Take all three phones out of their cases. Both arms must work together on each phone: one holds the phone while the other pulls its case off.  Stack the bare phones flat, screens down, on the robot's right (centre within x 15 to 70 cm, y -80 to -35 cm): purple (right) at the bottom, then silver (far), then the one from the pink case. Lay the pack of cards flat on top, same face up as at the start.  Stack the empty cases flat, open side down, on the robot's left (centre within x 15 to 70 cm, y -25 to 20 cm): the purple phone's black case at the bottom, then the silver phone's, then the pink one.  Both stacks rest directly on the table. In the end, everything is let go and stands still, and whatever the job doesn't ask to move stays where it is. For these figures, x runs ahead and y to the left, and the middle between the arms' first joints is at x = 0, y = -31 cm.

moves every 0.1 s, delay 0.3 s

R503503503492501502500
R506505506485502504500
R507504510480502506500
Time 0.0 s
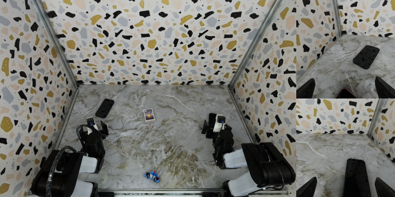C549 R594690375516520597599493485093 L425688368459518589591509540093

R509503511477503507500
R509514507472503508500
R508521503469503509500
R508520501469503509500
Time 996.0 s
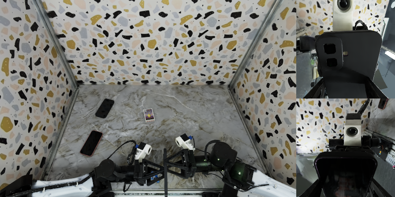C549 R516648301400509499509600499074 L516650295598480498480402500060

R500507500 L500494499
R500507501 L500494499
R500507501 L499495500
R500507501 L499494500
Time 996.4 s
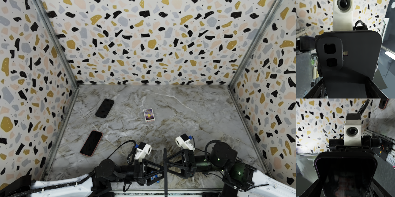C549 R516648301400509499509600499074 L516650295598480498480402500060

R500507500 L499494499
R500507500 L500495499
R500507501 L500495499
R500507501 L500495500
R500507501 L499495500
R500507500 L500495500
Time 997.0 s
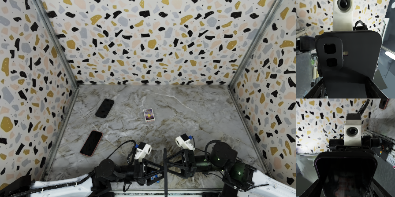C549 R516647301400508499508600499074 L516650295598480498480402500060

R500507500 L500495499
R500507501500500498509 L500495499
R500507501 L500495499
R500508500 L500495500
R500508500 L499495500
R500508500 L499495500
R500508500 L500495499
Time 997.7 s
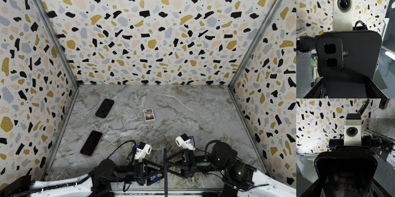C549 R516647301400508499508600499074 L516650295598480498480402500060

R500507500 L500495499
R500508500 L500496499
R500508500 L499496500
R500508500 L499495500
R500508501 L499496500
R500508501 L500496499
R500508500 L500496499
R500508500 L500496499
R500508500 L499496500
R500508500 L499496500
R500508500 L499496500
R500508500 L499496500
R500508500500500498514 L499496500
R500508500 L500496499
R500508500499500498496 L499498499
R500508500499500498490 L499503499
R501509499498500497494 L499503500
R501512499498500496500 L498502499
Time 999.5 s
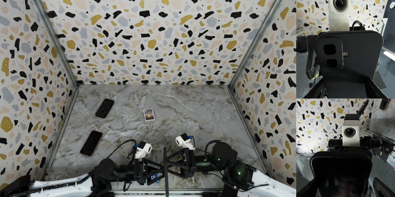C549 R516647301400507500507600501086 L516648295598479498479402500060

R501512499497500496500 L498502499
R501512499497500496500 L499502499
R501512499497500496500 L499502499
R501512499497500496500 L498502499
R501512499497500496500 L498501499
R501512499497500496500 L498501499
R501511499497500496500
R501511499497500496500
R501510499497500496500
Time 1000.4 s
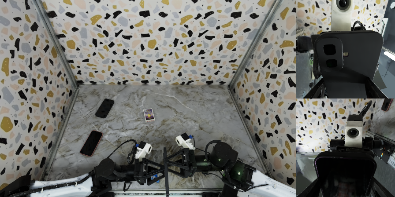C549 R516646301400506500506600502078 L516648295598479498479402500060

R501509499498500496500 L499499499
R501507499498500497500 L499497499
R501506499498500498500 L499496499
R500505499 L499495499
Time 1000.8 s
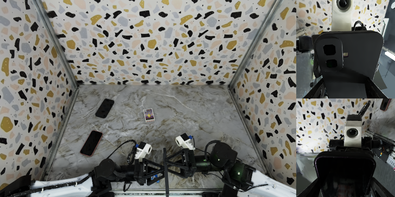C549 R516648301400507500507600501078 L516649295598480498480402500060

R501505499 L499495500
R501505499 L499495500
R501505499 L499495499
R501505499 L499495499
R501505499 L499495499
R501505499 L499495500
R501505499 L499495499
R501505499 L499495499
R501505499 L499495499
R501505499 L499495499
R500505499 L499495499
R501505499 L499495499
R501505499 L499495499
R501505499 L499496500
R501505499 L499495500
R501505499 L499496499
R501505499 L499495500
R500505499 L499496500
R500505499 L499496500
R501505499 L499495499
R501505499 L499495500
R501505499 L499496499
R501505499 L499496499
R501505499 L499496499
R500505499 L499496500
R501505499 L499496500
R501505499498500498509 L499496500
R501505499498500498509 L499495499
R501504499499500498505 L499496499
R500502499 L500496500
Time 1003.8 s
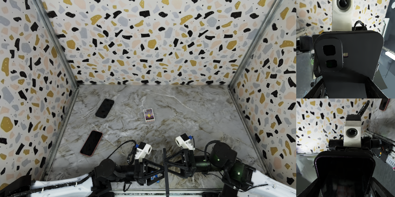C549 R516648301400508500508600501080 L516650295598480498480402500060

L499496500
L499496500
L500496500
L500496500
L500497500
L500496500
L499496500
L499496500
L500496500
L499496500
L499496500
L500496500
L499496500
L499496500
L499496500
R500500500 L500496500
R500499500 L499496500
R500498500 L499497500
R500497500 L499496500
R500497500 L499496500
R500497500 L500496500
R500497500 L500496500
R500497500 L499496500
R500497500 L499496500
R500497500 L499496500
R500497500 L499496500
R500497500 L499496500
R500497500 L499496500
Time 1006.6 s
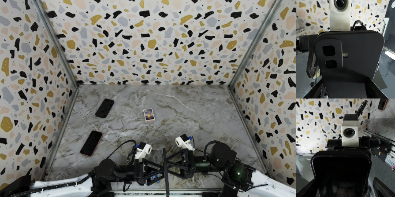C549 R516649301400509500509600500087 L516650295598480498480402500060

R500497500 L499496500
R500497500 L499496500
R500497500 L499496500
R500497500 L500496500
R500496500 L500496499
R500496500 L499496499
R500495500 L499496500
R500494500 L499496500
R500494500 L499496500
R500494500 L499496499
R500494500 L499496499
R499494500 L499496500
R499494500 L499496500
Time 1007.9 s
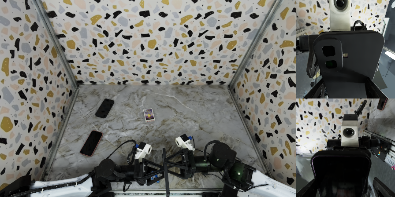C549 R516649301400509500509600500087 L516650295598480498480402500060

R500494500 L499496500
R500494500 L499496500
R500494500 L499496500
R499494500 L499496500
R500494500 L499496500
R499494500 L499496500
R499494500 L499496500
R500494500 L499496500
R501494500 L499496500
R503494500 L499496499
R505494500 L499496499
R507493499 L499496499
R508493498 L499496500
R508492498 L499495500
R508492498 L499495500
R508492496501497501500 L499495500
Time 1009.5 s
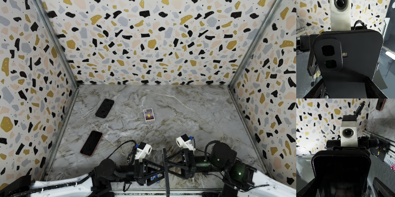C549 R517649302401510501510599499087 L516650295598481498481402501060

R506492491501496502500 L499495500
R504491485501495502500 L499495500
R502491485501495502500 L499495501
R502491485501495502500 L499494501
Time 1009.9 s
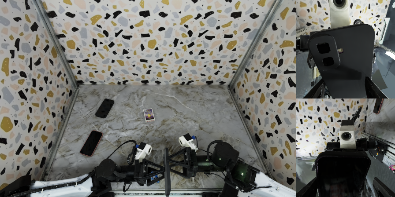C549 R519650303401511504511599498087 L516650295598481497481402501060

R501491484501495502500 L499494502
R501491483501495502500 L499494502
R501492482501495502500 L499494502
R502492483500496502500 L499494502
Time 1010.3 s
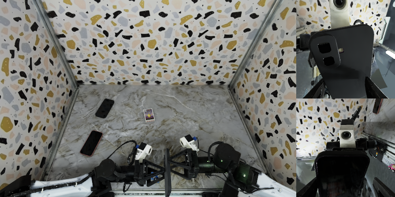C549 R519649302401512505512599498087 L516650294598481496481402501060

R502493485500496502500 L499495502
R502494486500495502500 L499494502
R502494488499495502500 L499494502
R501494489499495502500 L499494502
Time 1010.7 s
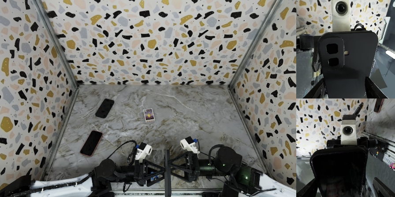C549 R519649299401511505511599499087 L516650294598481496481402501060

R501494489499494502500 L499494502
R501494489500494502500 L498494502
R501494489500494502500 L498494501
R501494489500494502500 L498494501
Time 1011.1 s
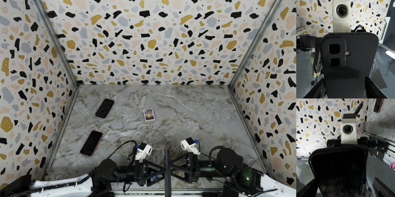C549 R519649299401511506511599499087 L516650294598481497481402501060

R501494490500494502500 L498494501
R501495492500495501500 L498494500
R500496495 L498494500
R500497499 L499494499
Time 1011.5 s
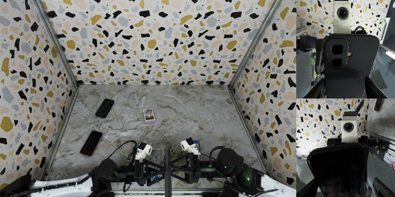C549 R519648298401511504511599499087 L516650295598481497481402501060

R500498502 L499494497
R500498504 L499494496
R500498505500503500500 L499494496
R500498505500503500500 L499494495501502498500
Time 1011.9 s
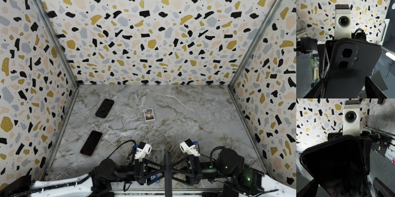C549 R519648295400510498510600499087 L516650296598481499481402500060

R500498505501503500500 L499494495501502498500
R500499505501503500500 L499494495501502498500
R499499505501503501500 L499495496
R499499504 L499495496
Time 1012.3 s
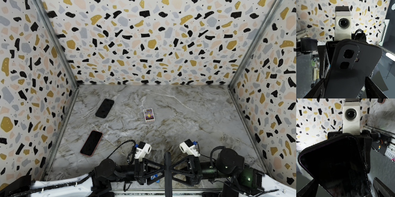C549 R520648295401510498510599499087 L516650296598481500481402500060

R499499504 L499495496
R499499504501502501484 L499495497
R499499503500502501484 L499495497
R500501502500501499490 L499495497
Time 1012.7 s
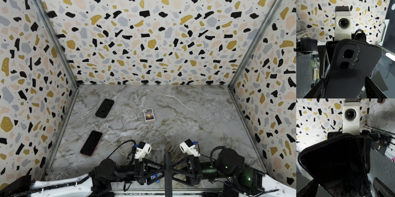C549 R520648295401510498510599499087 L516650296598481500481402500060

R500505500 L499495497
R500505499 L499495498
R500505499 L499496498
R500505499 L499496499
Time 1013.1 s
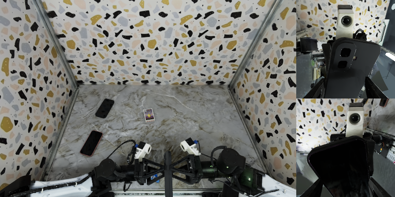C549 R519646296400508500508600500073 L516650296598480500480402500060

R500504499 L499496499
R500504499 L499496500
R500503499 L499496500
R500503499 L499496500
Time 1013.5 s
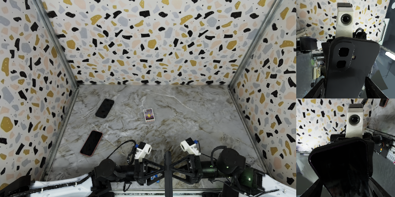C549 R520646296400508500508600500073 L516650295598480499480402500060

R500503499 L499496501
R500503499 L499496501
R500503499 L499496501
R500503499 L499496500
R500503499 L499496500
R500503499 L499496501
R500503499 L499496501
R500503499 L499496500
R500503499 L499496500
R500503499 L499496500
R500504499 L499496500
R500505499 L499496500
R500506499 L499496501
R500506499 L499496501
R500506500 L499496500
R499506501 L499496500
R498507501 L499496500
R498507502 L499496500
R498507502 L499496500
R498507502 L499496500
R498507502 L499496500
R498506502 L499495499
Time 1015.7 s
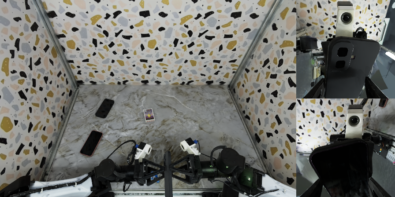C549 R519646296400509501509600500073 L516650295598481498481402500060

R498506501 L499495499
R498506500 L499495500
R498505499 L499495501
R498505499 L499494501
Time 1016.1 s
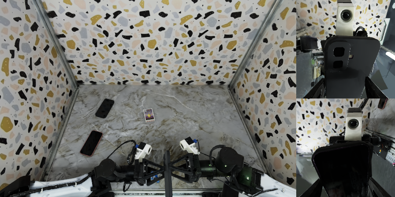C549 R519647298400509502509600500073 L516650295598481498481402501060

R498504498500497500500 L499494500
R499504497500497500500 L499495500
R500504496500496500500 L499494500
R500504496500496500500 L499495500
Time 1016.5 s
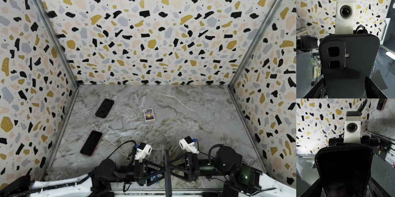C549 R518647299401510503510600499073 L516650295598481498481402501060

R500504496500496500500 L499495500
R500504495500496500500 L499495500
R500504495500496500500 L499495500
R500504495500496500500 L499495500
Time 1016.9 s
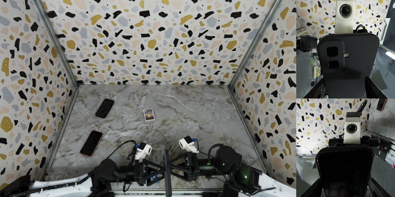C549 R518647299401510503510600499073 L516650295598481498481402501060

R500504495500496500500 L499495500
R500504495500496500500 L499495500
R500504495500496500500 L499495500
R500504495500496500500 L499495500
R500504495500496500500 L499495500
R499505495500496500500 L499495500
R499505495500496500500 L499495500
R498505495500496500500 L499495500
R498506495500497500500 L499495500
R498506495500497500500 L499495500
R499506496500497500500 L499495500
R499506496500497500500 L499495500
R499506496500497500500 L499495500
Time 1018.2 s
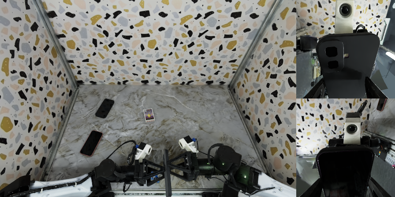C549 R518647299401510503510600499072 L516650295598481498481402501060

R499506496500497500500 L499495500
R499506496499497499500 L499495500
R500506496499497499500 L499495500
R500505496499497499500 L499495500
R500505496499497499500 L498494500
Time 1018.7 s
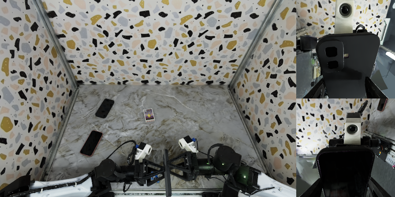C549 R518647299400509503509600500072 L516650295598481498481402501060

R500505496499497499500 L498494499501500497500
R500505496499497499500 L498494499501500497500
R500505496499497500500 L498494499501500497500
R500504496499497500500 L498494499501500497500
R500505496499497499507 L498494500501500497500
R500504496499497499507 L498493499501500497500
R500503496499497499505 L498494499501500497500
R500501496 L498494499501500497500
R500501496 L498494499501500497500
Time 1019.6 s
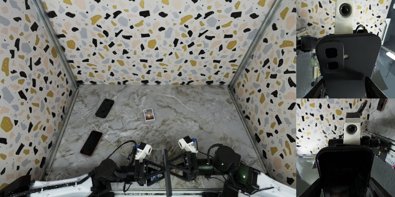C549 R518648299400509503509600499077 L516650295598481498481402501060

R500501496 L498494499501500497500
R500501496 L498493499501500497500
R500501496 L498493499501500497500
R500501496 L498494499501500497500
